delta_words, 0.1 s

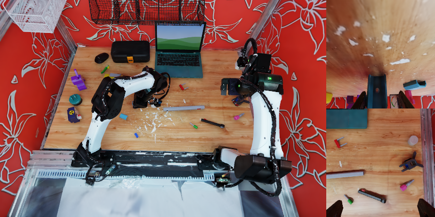R 308 619 418, 1 86 51, 100 0 -2, 96. L -147 831 456, -53 85 0, -4 -2 -100, 42. Camera 869, 1 89 46, 100 -1 0

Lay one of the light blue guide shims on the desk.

R right 0 L down 10 away 5 tipaway 1 ccw 2 tipright 1 close 1
